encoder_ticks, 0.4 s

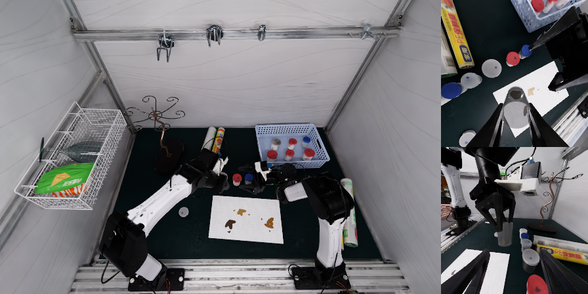R joints 17 121 50 82 -72 7, 347 -26 150, 0 100 6, 100 0 5, 77. L joints -34 90 73 -41 11 -9, 319 60 159, 33 -44 -83, -50 -83 24, 38. Camera -83 62 905, 62 0 -78, -1 -100 -1
2245,3423,2615,2977,1226,2127,77,1666,3070,2884,1580,2171,1949,38

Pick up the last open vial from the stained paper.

2335,3513,2707,3030,1277,2164,76,1805,3027,2830,1623,2315,2020,27
